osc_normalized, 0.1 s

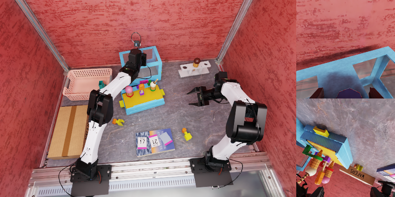R 331 -245 127, 24 72 -65, -90 -9 -43, 51. L 639 25 196, 94 -16 -30, -17 -99 0, 50. Camera -119 4 887, 53 -1 -85, -6 -100 -2

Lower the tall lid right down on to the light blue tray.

[0.000, 0.000, 0.000, 0.000, 0.000, 0.000, -0.17, 0.000, 0.000, 0.000, 0.000, 0.000, 0.000, -0.06]
